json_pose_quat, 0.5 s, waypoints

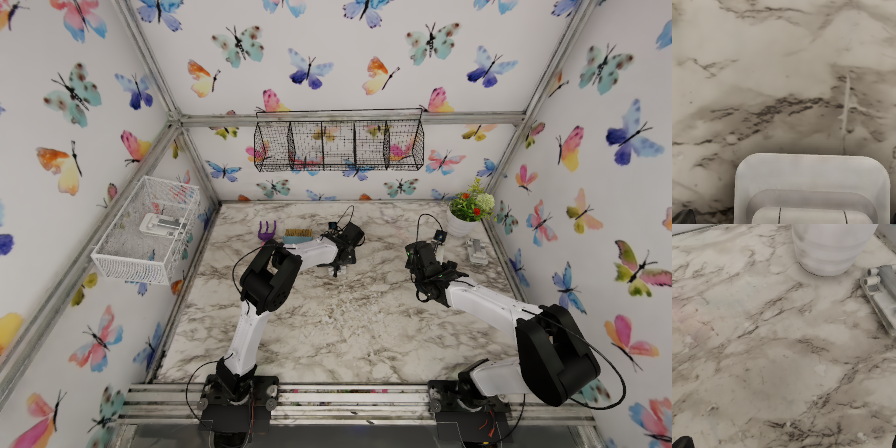R 347 -247 135, 75 -35 -55, -41 -91 3, 90. L 427 64 24, 52 14 -84, 17 -98 -6, 89. Camera -148 28 881, 65 3 -76, 3 -100 -2
{"right": {"position": [0.347, -0.247, 0.135], "rotation": [0.109, 0.863, -0.178, 0.459], "gripper": 0.090}, "left": {"position": [0.427, 0.064, 0.024], "rotation": [0.050, -0.957, -0.072, -0.278], "gripper": 0.089}}

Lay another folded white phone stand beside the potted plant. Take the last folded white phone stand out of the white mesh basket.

{"right": {"position": [0.345, -0.206, 0.127], "rotation": [0.091, 0.869, -0.147, 0.464]}, "left": {"position": [0.413, 0.085, 0.124], "rotation": [0.040, -0.941, -0.130, -0.309], "gripper": 0.090}}
